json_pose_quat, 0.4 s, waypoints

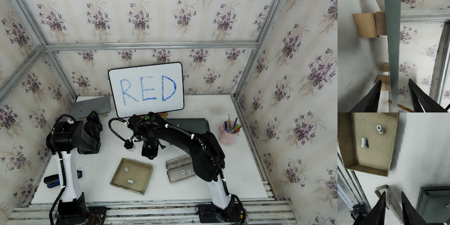R 230 6 120, -2 5 -100, 100 -8 -2, 27. L 528 364 58, 96 25 -9, 9 1 100, 50. Camera -146 -66 863, 65 -2 -76, -2 -100 0
{"right": {"position": [0.230, 0.006, 0.120], "rotation": [0.022, -0.734, -0.679, -0.010], "gripper": 0.027}, "left": {"position": [0.528, 0.364, 0.058], "rotation": [0.411, 0.453, 0.581, 0.537], "gripper": 0.050}}

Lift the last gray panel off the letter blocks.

{"right": {"position": [0.154, 0.091, 0.091], "rotation": [0.003, -0.772, -0.635, 0.002], "gripper": 0.028}}
